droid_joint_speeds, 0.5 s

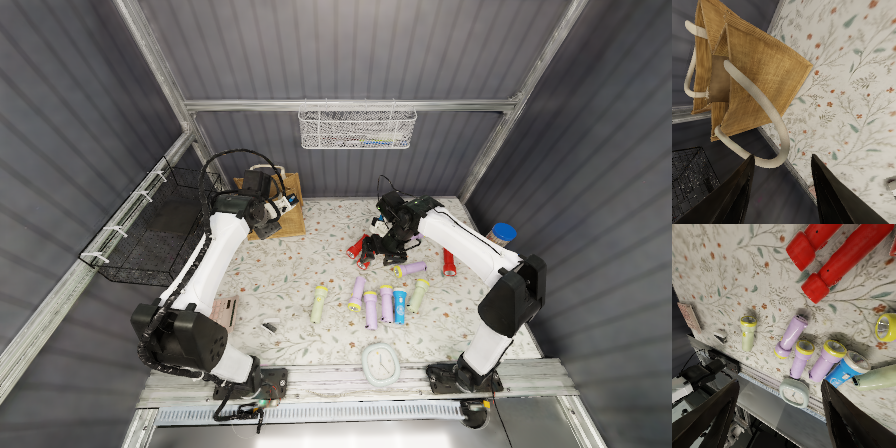R joints 29 106 98 -74 -22 24, 296 -66 180, -8 40 -91, 10 -91 -40, 80. L joints -9 92 93 -59 -12 50, 404 275 255, 55 13 -82, -66 -53 -53, 55. Camera -51 61 796, 63 -1 -78, -2 -100 0

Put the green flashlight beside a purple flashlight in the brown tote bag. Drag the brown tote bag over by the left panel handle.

[0.38, 0.26, 0.14, 0.06, 0.12, 0.49, 0.32, 0.00, 0.00, 0.00, 0.00, 0.00, 0.00, 0.40]
